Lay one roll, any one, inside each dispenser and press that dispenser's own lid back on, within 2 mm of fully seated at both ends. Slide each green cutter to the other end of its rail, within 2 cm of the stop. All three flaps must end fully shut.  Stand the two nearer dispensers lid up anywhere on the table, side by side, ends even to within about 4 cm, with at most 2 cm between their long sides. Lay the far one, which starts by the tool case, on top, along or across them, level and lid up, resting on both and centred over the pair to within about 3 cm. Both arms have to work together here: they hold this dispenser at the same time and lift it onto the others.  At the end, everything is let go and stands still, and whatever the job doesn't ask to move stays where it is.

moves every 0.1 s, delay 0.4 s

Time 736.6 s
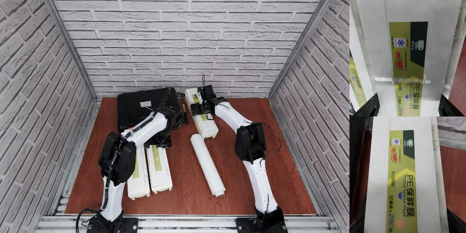C551 R538703425486583555597500524097 L474693356471596503594528521071

R500487497499500500489 L502490497502499489513
R501479495499500500490 L504484494503500483500
R502464495499500500490 L503482492503500480500
R503451495500500500490 L505485493502500480500
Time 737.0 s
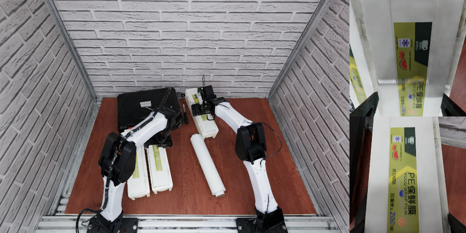C551 R538703424486583554597501525088 L474693356471596504594528521091

R503442498 L508491494501501481500
R504440495504500501490 L509497490501502481500
R506444489504500501490 L508499485501502481500
R508453485 L508499484502501482500
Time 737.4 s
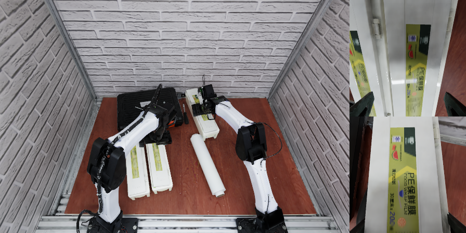C551 R539699422487585551597500525088 L473684355488599510597509524091

R508462478 L509500477504501479500
R509472471503500501490 L509504468506501477500
R509482471 L507506460506501475500
R504483481504500501490 L509503461507500473500
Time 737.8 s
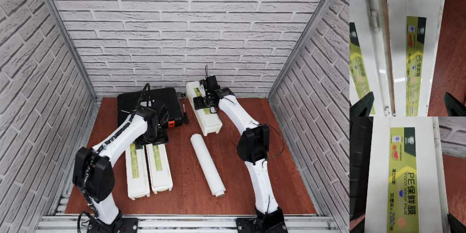C551 R539683420486583554597501525088 L473681351505599513597492524091

R498482499506500502490 L511502479505500479500
R495486506506500502490 L511503479505500479460
R496490507505500502490 L511505475504500478460
R496491506504500502490 L508507476502500482480
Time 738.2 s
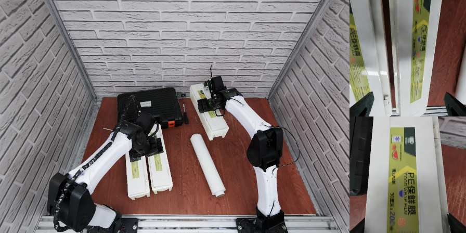C551 R544679408487585551597500525088 L471681337524595519593471523091

R496491505504500501490 L508502473504500481500
R496491505504500501490 L508502472505499479500
R497491505504500501490 L506506476502499483500
R498492504503500501490 L510506475502499484500
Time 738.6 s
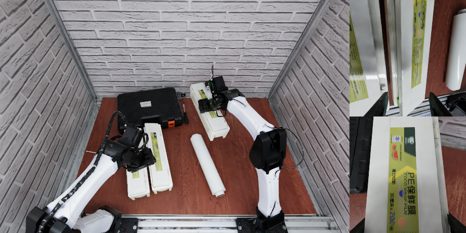C551 R543678408486584552597500525088 L470682327540588525586454522052

R499493503 L514507476502499485500
R500494502 L513513472500499486500
R500494502 L516510477500499489500
R500495502 L517508486499499492500
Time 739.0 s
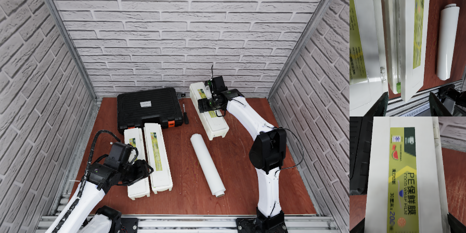C551 R542677409486583554597501525088 L470681319553578533577440519052

R500495502 L517512491498499495500
R500496501 L513510496499497497500
R501498500 L510508500500496497500
L509506501500497498500
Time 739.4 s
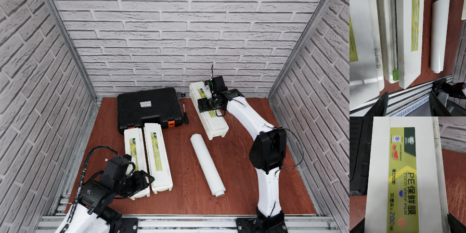C551 R542677410485583554597501525088 L473684309561572534571432517052

L508507501
L509507499500500498500
L509508498500501498500
L508507499
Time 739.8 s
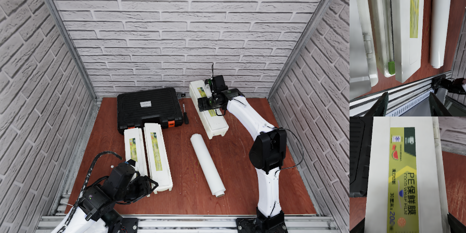C551 R542676410485582555597501525088 L476686307562571533570431518052

L507505500
L506504502
R501502499 L505504503
R501503500 L505505502
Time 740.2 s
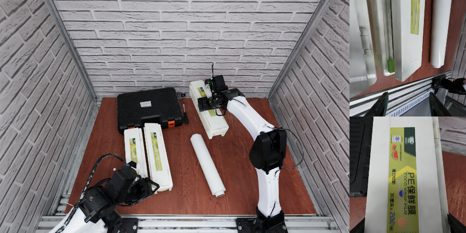C551 R542676410485582555597501525088 L477687305562571533570431517052

R501503499 L505505502
R501503499 L505504501
R501502500 L504501501
R501503500 L503500501
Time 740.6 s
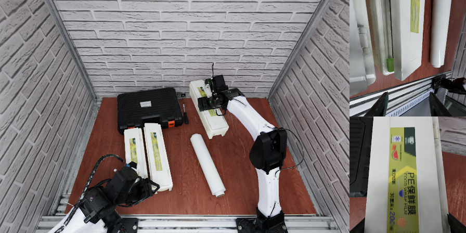C551 R542675410485582555597501525088 L477687305562571533570430518052

R501503499
R501502500
R500503499
R501503500
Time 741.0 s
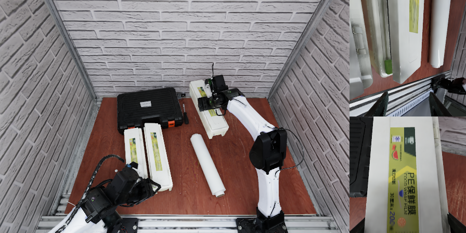C551 R542675410485582555597501525088 L479688305564570533569429517052

R501502500
R502502493500500500490 L503503501
R503501486501500500490 L506505504500501500500
R507500473 L509507505
R508493468504501501490 L510507506
R505488471505501502490 L509504505
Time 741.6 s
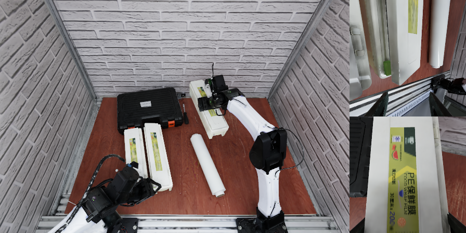C551 R542676410485582555597501525088 L479688306563570533569429517052

R499488471506501503490 L507502505
R493492470505501503490 L505501505
R492499465503501502490 L504501504
R483502467502502501490 L503500503501500500500
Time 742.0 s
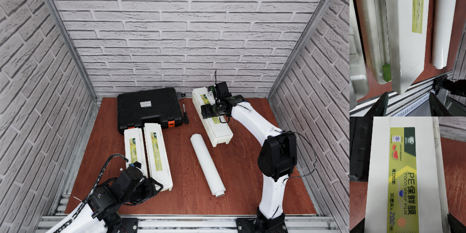C551 R547678397487584552597500524088 L481692306563571531570431518052

R477502470502503501490 L502499502
R472503473502504501490 L502499501501501500500
R468504476502504502490 L501497506
R468505478501505501490 L500496511502502499500
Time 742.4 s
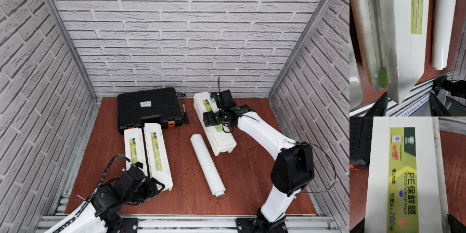C551 R546677384486583554597501524088 L482693307564571531569430517052

R467504481501505501490 L500495514503502499500
R466505482501505501490 L500493516503503498500
R466507482500505500490 L500494517504503499500
R466509482500506499490 L499494520504503500500
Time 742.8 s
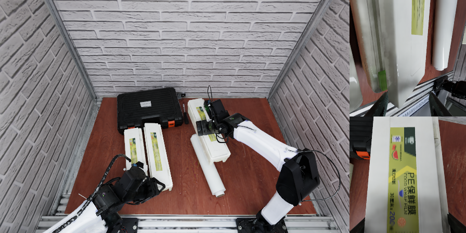C551 R535678374486583554597501525088 L482694308563571531570431518052

R464511483499505499490 L498496523504503501500
R463512485499505498490 L498497525504503501500
R467512488499505498490 L498497524504502501500
R471517491500505498490 L496497528504503501500
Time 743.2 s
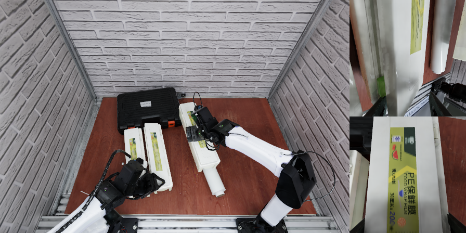C551 R523677366484582555597503524088 L482693313565570531568429518052

R475522493500504498490 L493496534504502502500
R484530498500503498490 L491496542504502502500
R489535503501503499490 L490496545505502502500
R494530506502503499490 L492495534505502502500
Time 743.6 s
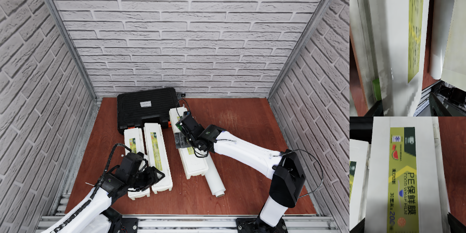C551 R511679360483582555597504523088 L482694320565570530568429518052

R497534505501502497490 L490496534505502502500
R496536504501502497490 L489496537504502502500
R497534504500501497490 L489496537504501503500
R498532502500501496490 L488497540504501503500
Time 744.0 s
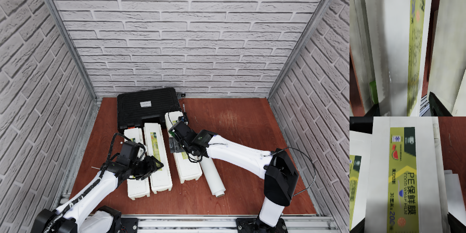C551 R508685358483582555597505522088 L479695333565570530568429519052

R498529502500501496490 L487497541504501503500
R498525502500501496490 L488497538503501503500
R499522501500501496490 L487497539503501503500
R500518501500501496490 L487498539502501503500
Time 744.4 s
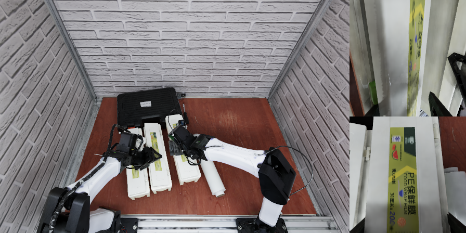C551 R507692358484582555598504522088 L477695343565570530568429518052

R500517500500501496490 L488498536502500503500
R500516500500501496490 L487498537502500503500
R500516500500501496490 L487498538502500503500
R501515500499501496490 L487498536
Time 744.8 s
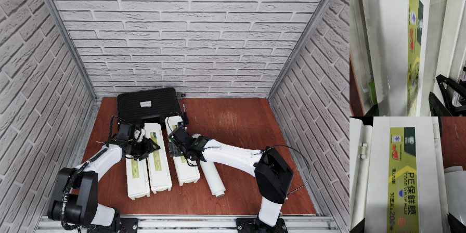C551 R507694359484582555598505522088 L475695356565570530568429518052

R502510500 L487498535
R502503500 L487498534
R501499500 L487499534
L488499531
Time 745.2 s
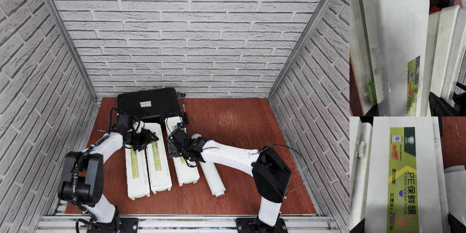C551 R507697359486582555598502521088 L472695368565570531568429517052

L490499523
L491499519
L493499512
L494499507
